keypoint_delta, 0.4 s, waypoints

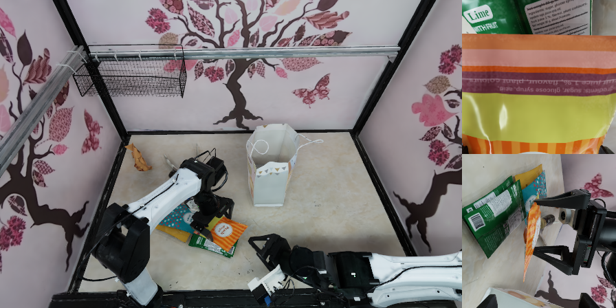R 70 681 238, -72 45 52, -39 -89 24, 61. L -41 749 328, 29 92 -26, 60 4 80, 90. Camera 884, 0 76 64, 100 0 0

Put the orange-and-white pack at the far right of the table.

R501504501499501502501491506 L498486495506494499513501506
